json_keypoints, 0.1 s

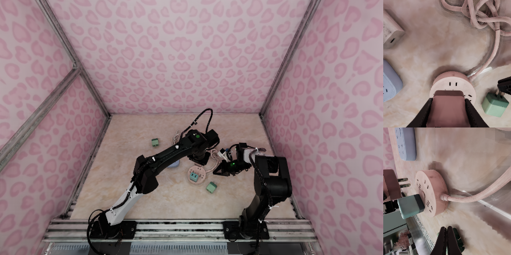R 264 -186 48, -2 78 -62, 10 -62 -78, 0. L 305 -96 102, 15 -4 -99, -42 -91 -2, 39. Camera -114 -64 891, 64 1 -77, 0 -100 -1
{"right": {"points": [266.7, -279.7, 123.2, 263.0, -179.8, 56.1, 264.9, -192.2, 40.5]}, "left": {"points": [287.2, -91.0, 220.9, 292.5, -123.0, 101.6, 317.4, -69.4, 103.0]}}

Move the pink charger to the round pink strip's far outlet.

{"right": {"points": [260.6, -278.4, 118.4, 252.6, -174.6, 57.8, 253.5, -186.1, 41.4]}, "left": {"points": [285.0, -93.8, 220.2, 297.8, -109.2, 101.4, 306.4, -91.2, 101.7]}}
